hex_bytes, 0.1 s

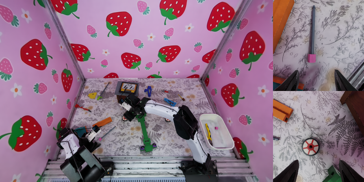R -61 812 457, -40 88 27, 55 -1 84, 74. L -270 839 267, 41 85 34, 72 -7 -69, 63. Camera 885, -1 77 64, 100 1 0

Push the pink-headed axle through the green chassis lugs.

8067E381680A8037EB32B8067FB7FA808823811563
